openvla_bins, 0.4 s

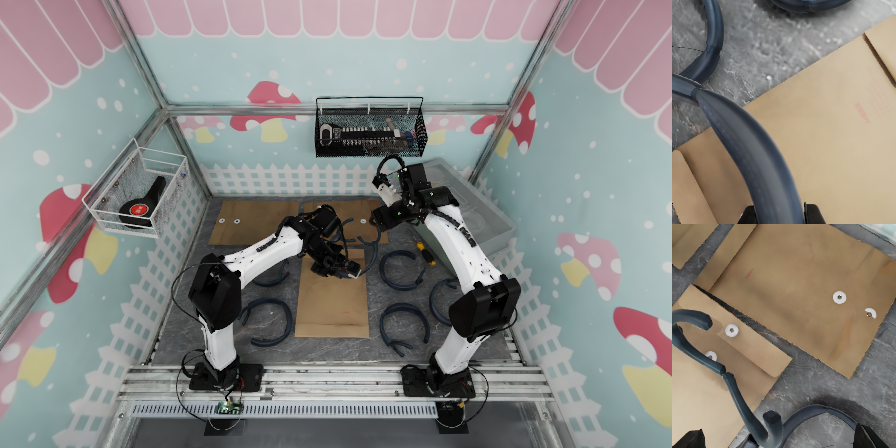R 139 -23 849, -38 13 91, 81 -44 40, 70. L 13 151 871, 48 59 65, -49 79 -36, 21. Camera 914, 1 -63 -78

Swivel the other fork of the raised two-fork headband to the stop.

128 128 129 128 130 127 193 128 128 128 128 128 128 0
